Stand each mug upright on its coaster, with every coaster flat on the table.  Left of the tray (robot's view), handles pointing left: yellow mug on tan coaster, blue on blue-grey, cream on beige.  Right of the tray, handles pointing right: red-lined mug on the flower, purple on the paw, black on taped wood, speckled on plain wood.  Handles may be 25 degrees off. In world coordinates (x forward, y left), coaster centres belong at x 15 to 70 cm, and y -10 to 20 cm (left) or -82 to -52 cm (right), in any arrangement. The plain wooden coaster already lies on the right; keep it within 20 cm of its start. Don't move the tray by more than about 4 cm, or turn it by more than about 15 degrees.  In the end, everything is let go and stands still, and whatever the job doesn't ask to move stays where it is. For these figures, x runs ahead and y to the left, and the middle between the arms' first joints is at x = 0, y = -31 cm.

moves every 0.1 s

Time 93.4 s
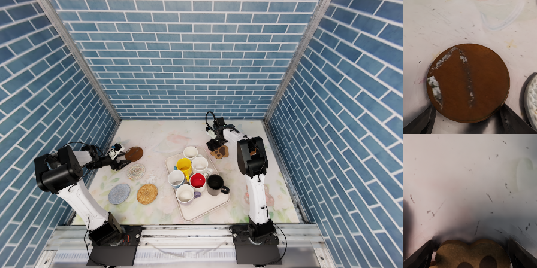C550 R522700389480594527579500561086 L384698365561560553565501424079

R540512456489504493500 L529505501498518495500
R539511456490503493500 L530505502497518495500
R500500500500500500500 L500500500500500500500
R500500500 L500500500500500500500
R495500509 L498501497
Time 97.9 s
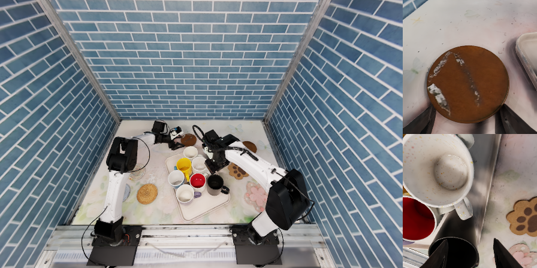C550 R514668331493599512585500553049 L469698399579556525530500405079

R440482460506518503488 L528533498489501505500
R438488460507515504489 L528534497489501506500
R436493461506512505495 L528535495488502506500
R437501461506510504500 L529536492488502506500
R436505462506509505500 L530536490487502506500
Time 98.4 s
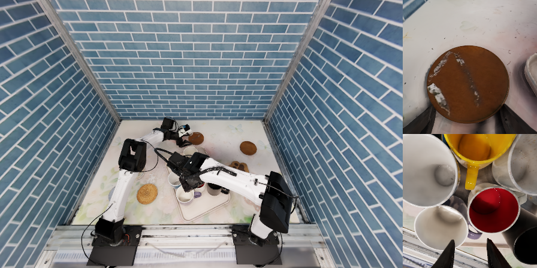C550 R487669310493599516587498550036 L482698403580556520524500403079

R444505470506506505500 L530537486487502506500
R452505477505504506500 L531537484487502506500
R469503489505503505500 L528531486490501504500
R481503497504501505500 L526524490493501502500
R492498502503501503500 L518518495496500501500
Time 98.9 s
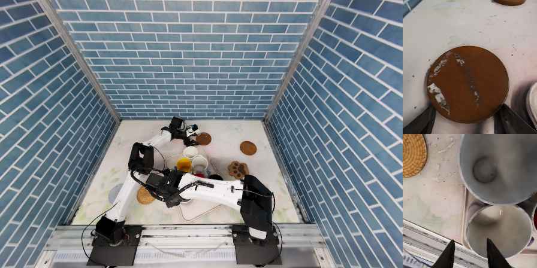C550 R472674300491598517586498552036 L494698403582555515518500402079

R498495504503501502500 L513511502500499500500
R501495503 L505511501498498501500
R501495503 L502511500497498502500
R501495503 L499508498497499502500
R501495503 L496505496496499502500
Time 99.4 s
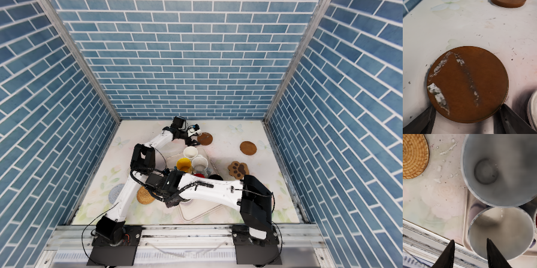C550 R472675300491598517586499552036 L496698403582555514518499402079

R501495503 L495497497496499502500
R501495503 L494489496496498502500
R501495503 L494480498497496502500
R501495502 L493471500499495501500
R501495502 L475463507505482500483
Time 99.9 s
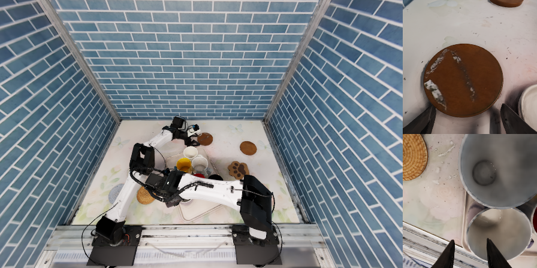C550 R472674301492598519586497551036 L495698400581557513519495402075

R500496501 L457455515512470500483
R500496500 L436459510511462504470
R500496500 L425462511510458507478
R500496500 L432469506506463507483
R500496500 L442474499503469506493
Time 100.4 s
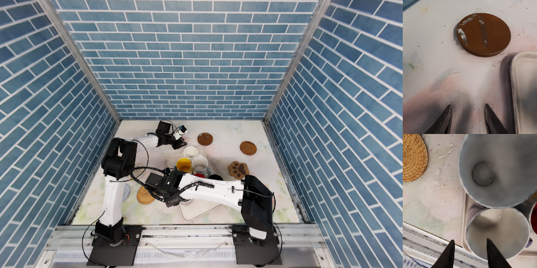C550 R472674301491598520586498551036 L470693393564567538555495416038

L468483500504482503500
L485493498504493501500
L496494504505497500500
L498494505505498500500
L500491506505498499500
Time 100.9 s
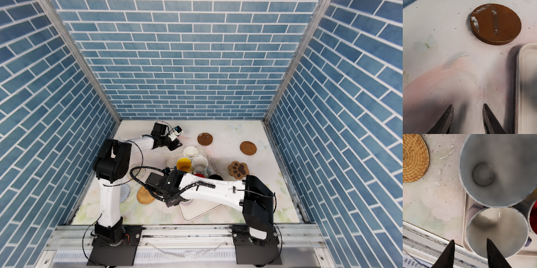C550 R472673301490597520586498551036 L465693391559569542561495421036

L499491506505498499500
L499491506505498499500
L500491506506498499500
L500491505505498500500
L499491505504498500500
L498490505503498500500
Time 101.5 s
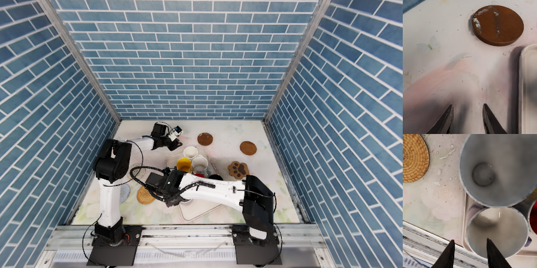C550 R472673301490597520586498551036 L465692392559568544562498422036

L499491503
L500495501
hold
L499503499
L500503498
L500503499
L500503499
L500503499
L500503499
L500503499
L500503499
L500503499
R496506500501500501500 L500503499
R491511501501500503500 L500502499
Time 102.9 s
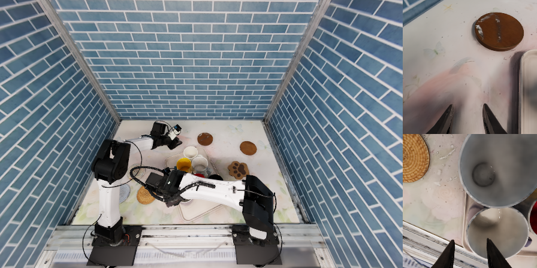C550 R472673301490597520586498551036 L464690392558567547563499422036

R489519501502500504500 L500502499
R487525500502499504500
R489530500501499503500
R489532500
R496527499500500499486
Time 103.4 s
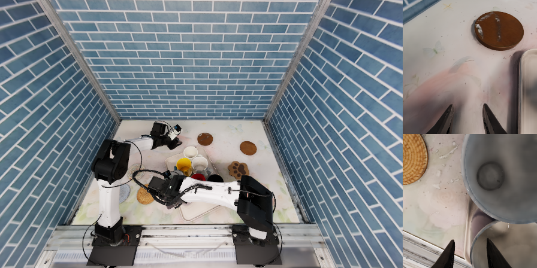C550 R470681301487597521586500551033 L464690392558567546563499422036

R503520497499500496486
R503512497499500497470
R501509497499500498477
R501509497499500498492
R501509498500500498495
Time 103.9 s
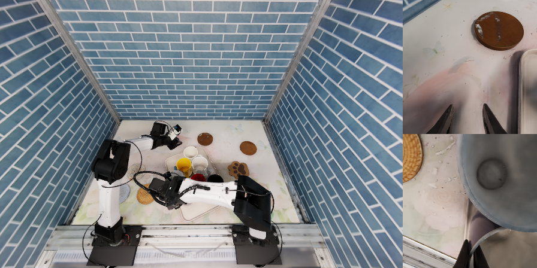C550 R471683301488597521586500551006 L464690392558567546563499422036

R501509498500500498495
R501509498500500498495
R501508498
R501508498
R501508498
R501508498
R507495498498500495495
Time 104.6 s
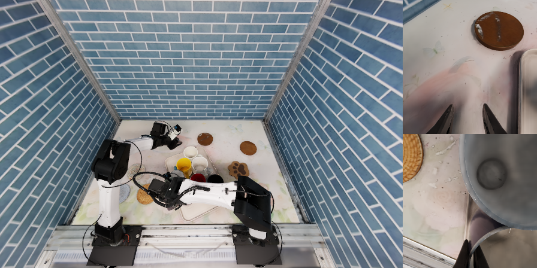C550 R471683300488597522586499551006 L464690392558567546563499422036

R513483497498500493495
R516463497498500492495
R517442498499500492495
R512424500500500495495
R509415501
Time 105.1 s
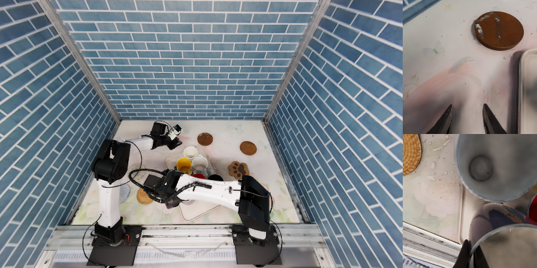C550 R473671300495598519586494551006 L464690392558567546563499422036

R516421507502499500495
R525431512502498500495
R540449530503497503495
R549456546505496508495
R562461555506495509495
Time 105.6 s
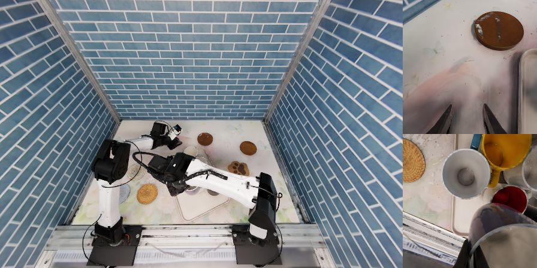C550 R482656309494598519586495550006 L464690392558567546563499422036

R568466554507494508495
R567473548506489506495
R565478545505485505495
R565483545506482505495
R563486545507480505495
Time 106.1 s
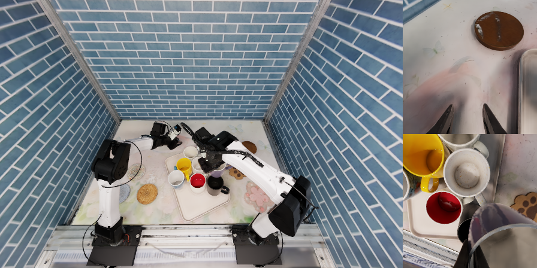C550 R512655329492598517585498552006 L464690392558567546563499422036

R561498545511485506495
R558507546514491506495
R555521540515497506495
R553527537516500505495
R541526529514501505495
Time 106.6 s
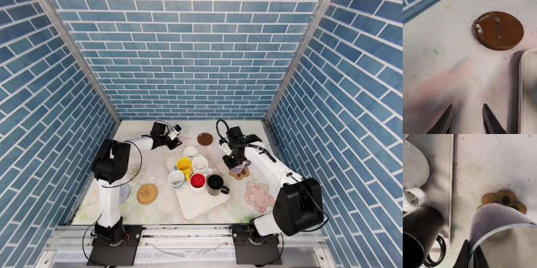C550 R539672339491598517587499550006 L464690392558567546563499422036

R532521523512502504495
R517510513508501503495
R508506503503501503495
R502497503503500503495
R500492505504500503495
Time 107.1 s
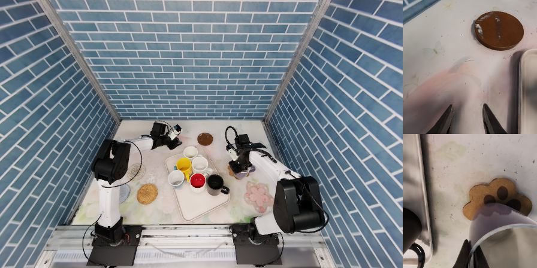C550 R546682338491598515589501546006 L464690392558567546563499422036

R499488509505499502495
R500487510506499502495
R500487510506499502495
R500487510506499502495
R499487510506499502495
R499488510506499502495
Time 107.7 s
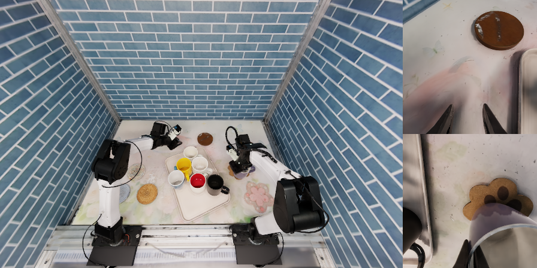C550 R546682338490598516589501546006 L464690392558567546563499422036

R499488509505499501495
R500489507504500501495
R500491505503500500495
R500495502
hold
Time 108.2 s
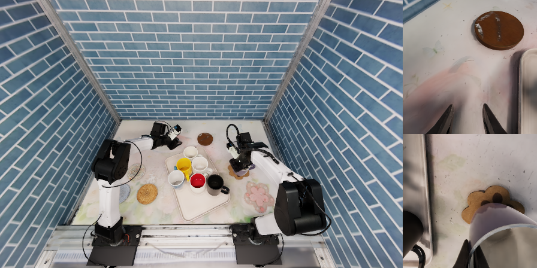C550 R546679341489597520589500546006 L464690392558567546563499422036

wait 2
R500506504501500500495 L498495494498501501500
R500511509503500500495 L497489487495503503500
R500514507 L490477462488508509500
R501518502500500500495 L484461440483514514500
R502520494496500499531 L481440425484517518500
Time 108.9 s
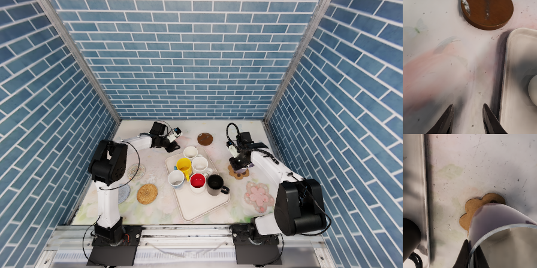C550 R546679344488596525589499547009 L462689382554578532558492419036

R503519490494500499531 L481427418486519521500
R503518490494500499522 L486432414487519523500
R503518488493500499500 L488445411486518527500
R503517487492501499500 L490459410485516529500
R503516486492501499500 L489465410487514530500
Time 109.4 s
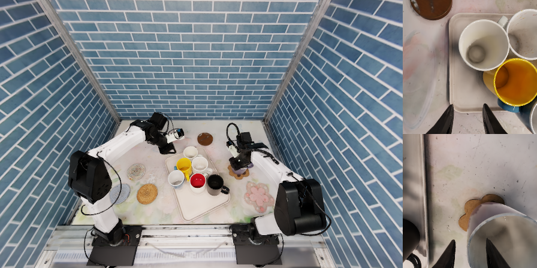C550 R546679344488596526588498547035 L463665356539592511539494408036

R503508481490501499500 L492473413491512528500
R504500477488501498500 L495477417495510526500
R504489478488501498500 L502492424499507520500
R503480481490501499500 L507508429502504516500
R500479489493500500500 L504523438501502512500
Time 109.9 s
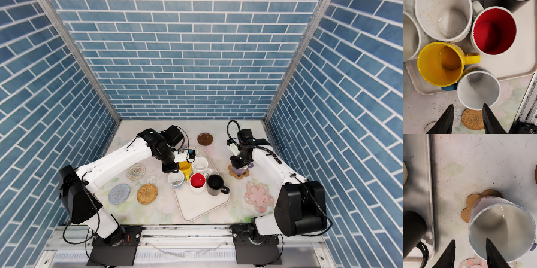C550 R546672343489597522588499547035 L471661325518598502522498402036

R497482495495499500500 L504527452502501509500
R481489523502494503506 L499521472502500505500
R467495549509489506506 L495515485502501503500
R453509569513485509511 L491505492501500502500
R444521578516483512508 L488500493501500503500
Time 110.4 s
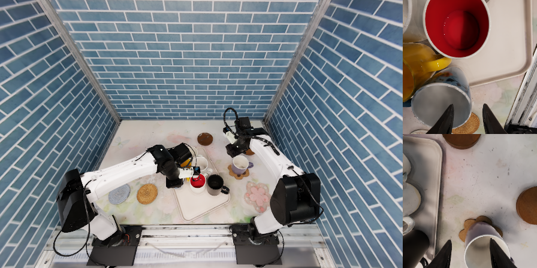C550 R538664359482592534584497554045 L474670315513599500518497402036

R442530576516483513513 L487497494501500503500
R441531575517484514509 L487497494501500503500
R441533571517484515513 L487497494501500503500
R441534568516484515509 L487497494501499503500
R443536563513482515511 L487497494501499503500
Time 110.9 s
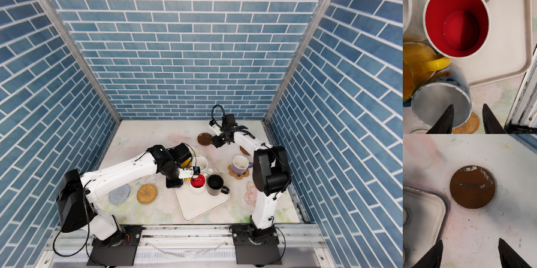C550 R519676386462581545574497567065 L473670314513599500518497402036

R444537559511481515507 L487497494501500503500
R453537546505481512505 L489497495
R462537533499482508500 L492499497
R475534519497489504500 L494501497
R486533508496495502500 L496502498
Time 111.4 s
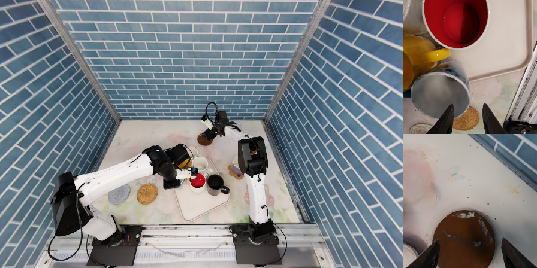C550 R507684407447571545563497578071 L471669313511599501518499402036

R493533495494498501500 L498502499
R494530493494498501500 L500501499
R493527493495498501500
R493526493495498501500
R493525493495498501500
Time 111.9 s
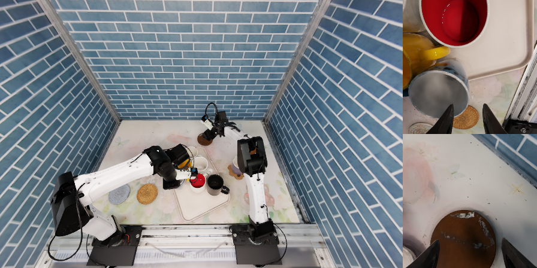C550 R507686407447572545562498578071 L470669313510599501518499402036

R493526493495498501500
R494523493495498501500
R495516494496499501500
R497507495
R499502497
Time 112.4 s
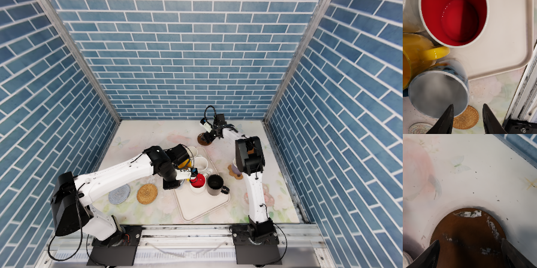C550 R505691406445573541561501579071 L470669313510599501518499402036

R500502497
R501501498
hold
R501498500
R501498500
R501498500
R501498500
R501498500
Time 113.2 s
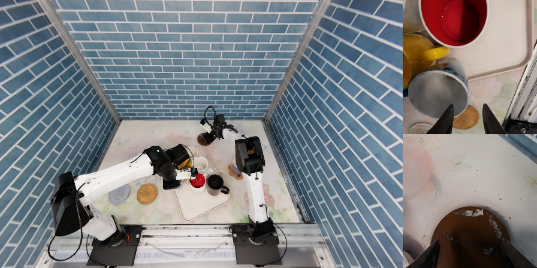C550 R505692405445573541561502579071 L470669313510599501518499402036

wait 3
R496502504499501499500 L504505503500499499500
R491505508498501499500 L507510505501499497500
R484508514498501498500 L508519506502499497500
R478512518498501498500 L509525506502500497500
R478519517496502497500 L509528505502500497500
R479522515495502496500 L509528505502500497500
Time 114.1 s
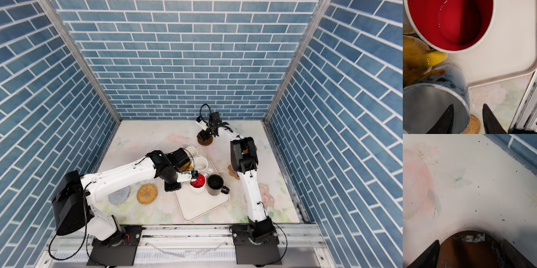C550 R497693411444573540561502580071 L471677313511599502518500402036

R483521515496502496500 L504520502500499499487
R486520514497502497500 L499512499498499501487
R491517513501501498500 L500505500499499501470
R494515513504501499500 L500503499499499501476
R499515508503501499500 L499503499499499501492
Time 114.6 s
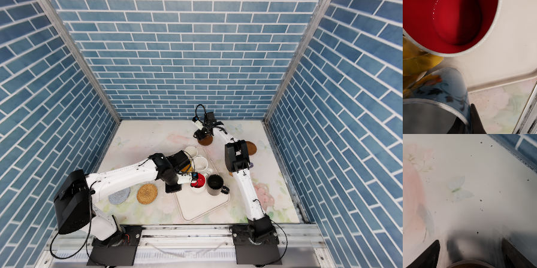C550 R491697415444573540560503580071 L471680313511599502517500402006

R500514508503501499500 L499503499498499501494
R507518499499501496500 L499503499498499501494
R515524491495501493500 L499503499498499501494
R521524485494500491500 L495490496497499503494
R527516483494499490500 L490477493496499505494
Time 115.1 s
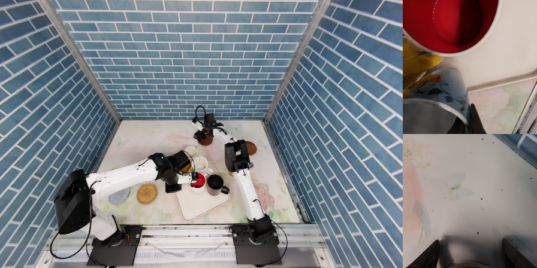C550 R492699415445573540559501581071 L471679313510599501517499402006

R541526466486500484500 L489457492496499505494
R554535454479501479500 L487439492497499505494
R560535452477501478500 L488430494499499504494
R560534454478501478500 L491426497
R556531457480500481500 L483444504505486498494
